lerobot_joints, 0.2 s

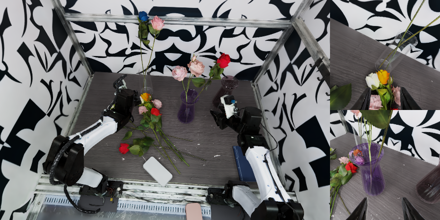R joints -1 60 43 -10 -33 -15, 335 -218 237, 77 52 -38, 56 -83 1, 46. L joints -22 85 53 6 -23 -35, 432 197 199, 91 3 -42, 21 -90 39, 40. Camera -121 -2 928, 54 3 -84, 6 -100 1
{"right_j1.pos": -1.2, "right_j2.pos": 59.7, "right_j3.pos": 43.1, "right_j4.pos": -9.9, "right_j5.pos": -32.6, "right_j6.pos": -14.5, "right_grip.pos": 50, "left_j1.pos": -21.6, "left_j2.pos": 84.6, "left_j3.pos": 53.4, "left_j4.pos": 5.8, "left_j5.pos": -22.7, "left_j6.pos": -35.1, "left_grip.pos": 44}

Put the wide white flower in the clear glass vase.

{"right_j1.pos": -1.2, "right_j2.pos": 59.7, "right_j3.pos": 43.1, "right_j4.pos": -9.9, "right_j5.pos": -32.6, "right_j6.pos": -14.5, "right_grip.pos": 51, "left_j1.pos": -23.5, "left_j2.pos": 83.4, "left_j3.pos": 59.1, "left_j4.pos": -16.2, "left_j5.pos": -24.9, "left_j6.pos": -48.4, "left_grip.pos": 36}
